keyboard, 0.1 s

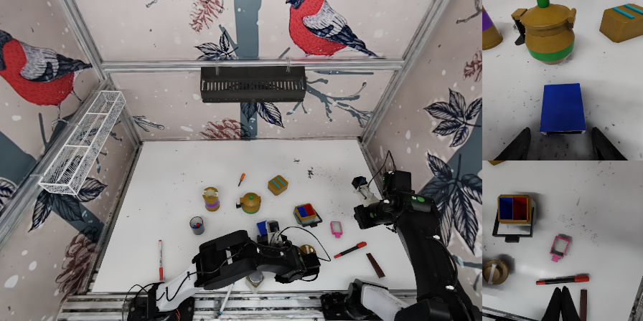R 377 715 353, -10 93 35, 96 1 26, 0. L 88 862 346, -27 50 83, 96 7 27, 59. Camera 883, -1 77 64, 100 1 0

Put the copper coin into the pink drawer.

R> a20 f8 s9 k1 q2 z13 L> a16 r18 w11 k3 q1 j1
